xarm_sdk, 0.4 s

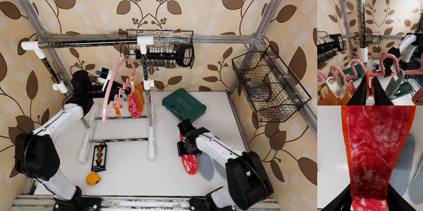R 249 -205 63, 19 2 -98, 12 -99 1, 63. L 382 77 375, 5 -100 0, -100 -5 1, 14. Camera -120 -65 887, 64 1 -77, 1 -100 0
right.set_servo_cartesian([249.0, -205.0, 62.9, 179.6, -11.1, 7.1])
right.set_gripper_position(568)
left.set_servo_cartesian([382.1, 77.5, 374.8, 105.4, -89.3, -12.6])
left.set_gripper_position(127)

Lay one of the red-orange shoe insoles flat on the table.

right.set_servo_cartesian([243.2, -207.2, 33.9, 180.1, -7.4, 10.2])
right.set_gripper_position(540)
left.set_servo_cartesian([382.1, 77.5, 374.9, 105.9, -89.4, -13.0])
left.set_gripper_position(70)
